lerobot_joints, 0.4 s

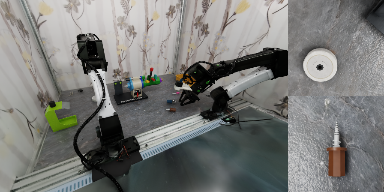R joints 57 39 20 -34 -2 -5, 107 -120 70, 28 53 -80, 89 -45 2, 35. L joints 1 134 140 -90 8 51, 467 297 154, 10 -11 -99, -77 -63 -1, 79. Camera -328 326 430, 80 -37 -48, -42 -91 0
{"right_j1.pos": 57.5, "right_j2.pos": 38.9, "right_j3.pos": 20.4, "right_j4.pos": -34.0, "right_j5.pos": -2.1, "right_j6.pos": -5.0, "right_grip.pos": 37, "left_j1.pos": 1.4, "left_j2.pos": 134.1, "left_j3.pos": 140.2, "left_j4.pos": -90.4, "left_j5.pos": 8.3, "left_j6.pos": 51.3, "left_grip.pos": 83}

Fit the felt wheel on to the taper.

{"right_j1.pos": 57.5, "right_j2.pos": 38.8, "right_j3.pos": 20.3, "right_j4.pos": -34.0, "right_j5.pos": -2.1, "right_j6.pos": -5.0, "right_grip.pos": 38, "left_j1.pos": 3.8, "left_j2.pos": 138.6, "left_j3.pos": 140.0, "left_j4.pos": -90.6, "left_j5.pos": 3.8, "left_j6.pos": 60.2, "left_grip.pos": 84}
